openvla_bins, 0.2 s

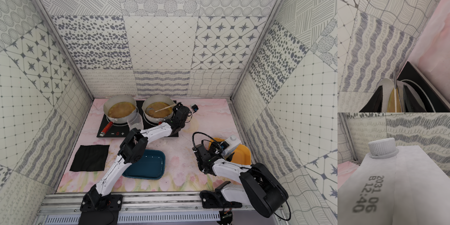R 326 203 831, 82 -35 45, 56 65 -52, 79. L 76 -44 987, 6 -60 80, 40 75 53, 31. Camera 890, 1 -63 -78

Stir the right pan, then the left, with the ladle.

124 120 120 120 125 129 233 128 128 143 125 127 130 83
